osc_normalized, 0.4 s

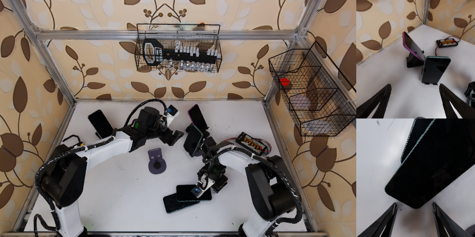R 221 -186 21, -12 11 -99, 73 68 -1, 64. L 420 -39 164, 53 -64 -55, -77 -64 1, 89. Camera -113 -57 884, 63 0 -78, 0 -100 0

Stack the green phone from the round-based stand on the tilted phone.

[-0.004, 0.008, -0.002, 0.000, 0.000, 0.000, -0.39, 0.000, 0.000, 0.000, 0.000, 0.000, 0.000, -0.89]
